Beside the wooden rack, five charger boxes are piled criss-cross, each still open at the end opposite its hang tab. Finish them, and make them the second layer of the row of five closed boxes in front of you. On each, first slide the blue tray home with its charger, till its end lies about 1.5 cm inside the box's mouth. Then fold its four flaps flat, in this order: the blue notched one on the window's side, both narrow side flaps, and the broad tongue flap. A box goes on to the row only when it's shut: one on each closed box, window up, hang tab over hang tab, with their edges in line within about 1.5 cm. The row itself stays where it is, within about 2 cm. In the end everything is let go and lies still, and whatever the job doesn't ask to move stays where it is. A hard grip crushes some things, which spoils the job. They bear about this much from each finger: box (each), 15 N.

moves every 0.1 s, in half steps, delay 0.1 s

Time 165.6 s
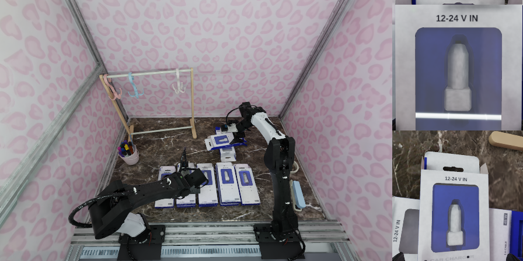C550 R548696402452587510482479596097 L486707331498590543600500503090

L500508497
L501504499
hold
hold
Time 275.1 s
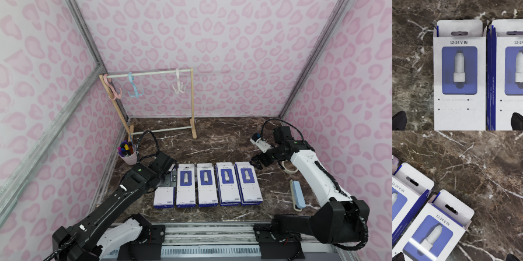C550 R576680354472589536581501559097 L459683330498591541600502502098

L499492499
L499496499
hold
hold
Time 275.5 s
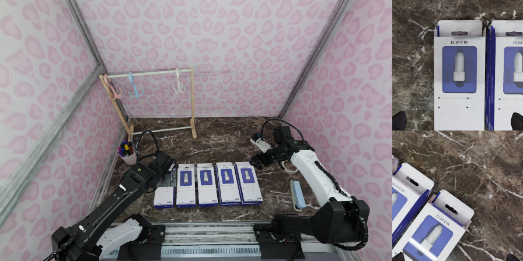C550 R576680354472589536581501559097 L459682329498591541600501503098

hold
hold
hold
hold
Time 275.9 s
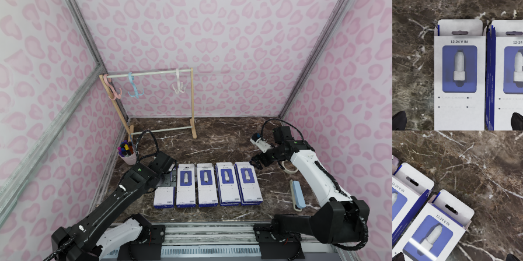C550 R576680354472589536581501559097 L459682329498591540600501503098

hold
hold
hold
hold
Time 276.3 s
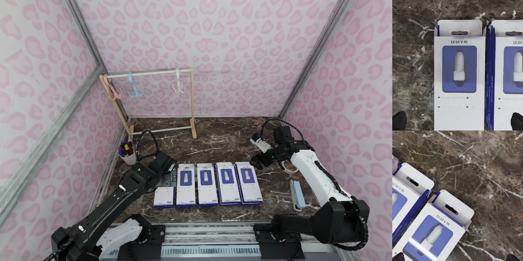C550 R576680354472589536581501559097 L459682329498591541600501503098

hold
hold
hold
hold
